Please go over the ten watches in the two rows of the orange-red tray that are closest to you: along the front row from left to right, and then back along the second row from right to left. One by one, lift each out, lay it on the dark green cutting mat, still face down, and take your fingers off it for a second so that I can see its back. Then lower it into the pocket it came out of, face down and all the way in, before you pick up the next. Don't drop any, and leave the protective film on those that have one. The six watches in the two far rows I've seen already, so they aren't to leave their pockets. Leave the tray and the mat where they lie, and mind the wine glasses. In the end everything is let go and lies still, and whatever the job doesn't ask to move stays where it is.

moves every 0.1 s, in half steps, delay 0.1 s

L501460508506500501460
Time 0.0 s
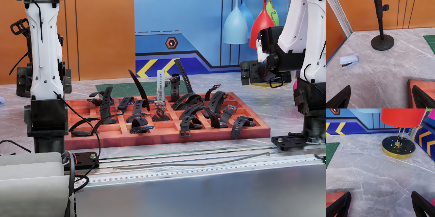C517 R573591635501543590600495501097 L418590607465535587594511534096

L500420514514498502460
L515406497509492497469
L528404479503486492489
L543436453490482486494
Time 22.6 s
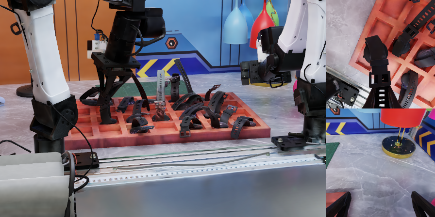C517 R573591635501543590600495502097 L466587555468594514575516564019

L482520475510468504500
L485516481508478503500
L486512485505484505500
L486510485503488507500
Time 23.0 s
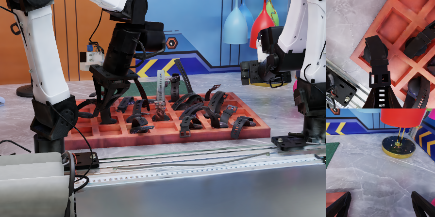C517 R573591635501543590600495502097 L464593551465593512565515574019

L486506487501490506500
L484506489501492508500
L483508491501494508500
L481510491500496510500
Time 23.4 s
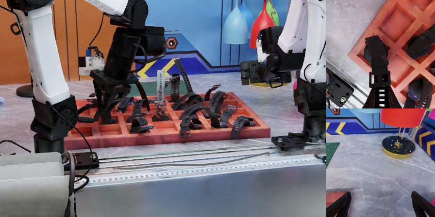C517 R573591635501543590600495502097 L464595550466593511562514577019

L483508491501498508500
L483502493501498508500
L483496495501498508500
L483494495499498508500
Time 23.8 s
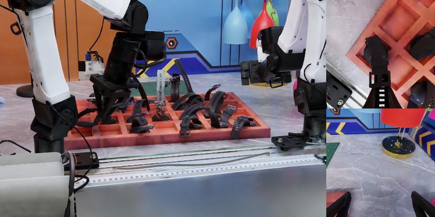C517 R573591635501543590600495502097 L464597550466593511562514577019

L481492493498498510500
L481492493498498510500
L481492493498498510500
L483494495498500510500
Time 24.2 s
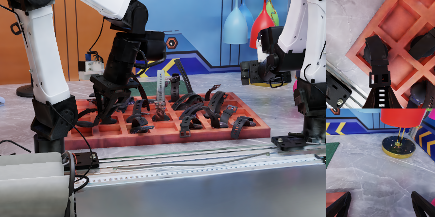C517 R573591635501543590600495502097 L464597550465593511561514578019

L486494498501500508500
L492496501
L496496501
hold
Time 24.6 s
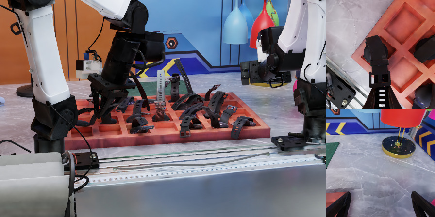C517 R573591635501543590600495502097 L462597549462592510560517578019

hold
hold
hold
hold
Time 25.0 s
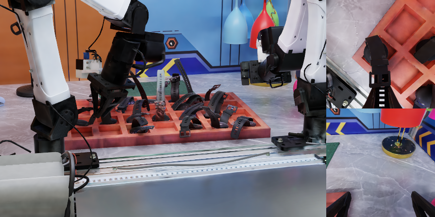C517 R573591635501543590600495502097 L462596549461592510561517578019

hold
L506510499500504498500
L507518497500508500500
L509524497500510500500
L504528499500506500500
L502528500
L502526502
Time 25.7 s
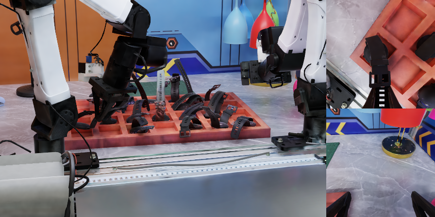C517 R573591635501543590600495502097 L462599548461591511563518576019

L502526502
L504524503
L504518503
L504514503
